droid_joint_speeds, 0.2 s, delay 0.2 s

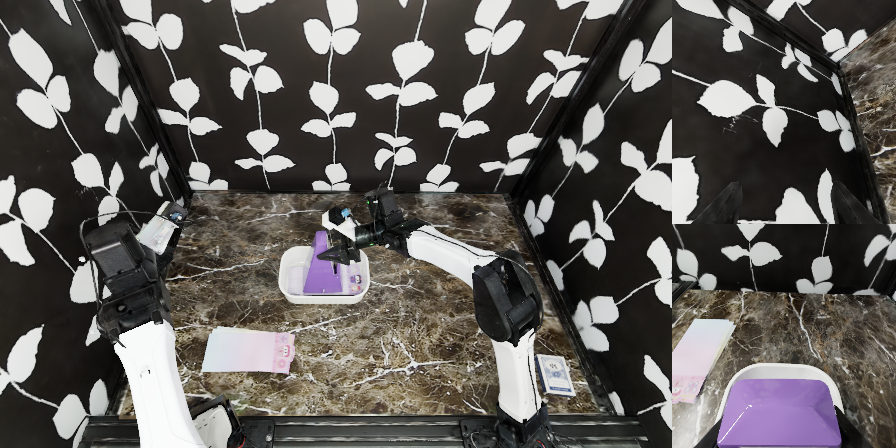R joints 33 122 95 -11 -54 -32, 387 106 177, -4 93 -36, 100 4 1, 56. L joints 30 56 62 -26 0 60, 296 464 340, 83 44 -34, -2 -58 -81, 60. Camera -119 87 878, 64 -2 -77, -1 -100 2

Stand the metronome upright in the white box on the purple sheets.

[-0.01, 0.06, 0.02, -0.03, -0.04, -0.05, 0.83, 0.00, 0.00, 0.00, 0.00, 0.00, 0.00, 0.35]
